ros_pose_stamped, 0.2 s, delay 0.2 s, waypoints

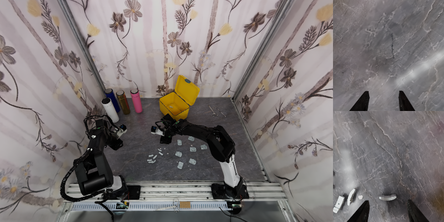R 315 84 49, 9 46 -88, 98 -17 1, 53. L 265 363 76, 27 -18 -95, -57 -82 0, 41. Camera -131 62 897, 63 -1 -77, -1 -100 1
right_pose: {position: {x: 0.3145, y: 0.0835, z: 0.0487}, orientation: {x: -0.743, y: -0.625, z: -0.187, w: 0.153}}
right_gripper: {position: 0.0531}
left_pose: {position: {x: 0.2654, y: 0.3626, z: 0.0761}, orientation: {x: 0.942, y: -0.293, z: 0.156, w: 0.049}}
left_gripper: {position: 0.0411}

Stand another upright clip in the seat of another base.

right_pose: {position: {x: 0.3122, y: 0.0789, z: 0.0258}, orientation: {x: -0.744, y: -0.630, z: -0.171, w: 0.142}}
right_gripper: {position: 0.0537}
left_pose: {position: {x: 0.2693, y: 0.3617, z: 0.0777}, orientation: {x: 0.940, y: -0.293, z: 0.167, w: 0.049}}
left_gripper: {position: 0.0414}
